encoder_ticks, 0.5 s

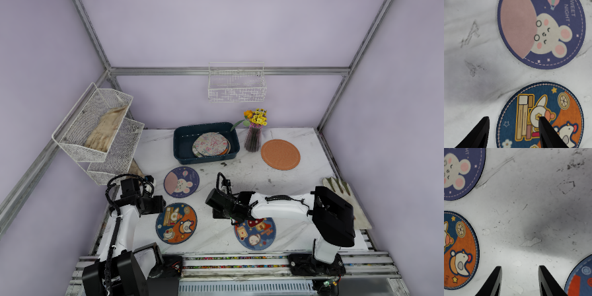R joints 67 102 66 -29 14 63, 197 58 76, 39 27 -88, 8 -96 -26, 39. L joints 19 59 31 -41 18 12, 223 322 77, 43 -18 -88, 0 -98 20, 49. Camera -131 58 877, 64 -1 -77, -2 -100 0
2807,3212,2804,1715,2211,2760,39,2260,2721,2403,1584,2249,2188,49

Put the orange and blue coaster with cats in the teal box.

2871,3341,2967,1687,2241,2830,38,2435,2727,2402,1462,2368,2395,39
